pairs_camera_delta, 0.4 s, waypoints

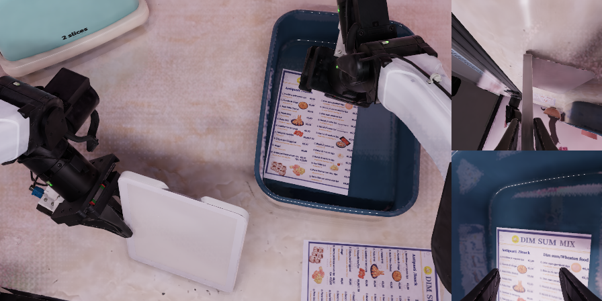R 163 -114 852, -16 -3 99, 95 25 17, 60. L -140 104 728, 57 66 49, 32 -73 61, 14. Camera 808, 0 -38 -93

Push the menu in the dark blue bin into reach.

R: position x=+26 y=-2 z=+16 rotation rx=-4.5 ry=+7.3 rz=-3.4 grip=+20 | L: position x=-2 y=+1 z=+2 rotation rx=+0.4 ry=-1.1 rz=+0.7 grip=-14
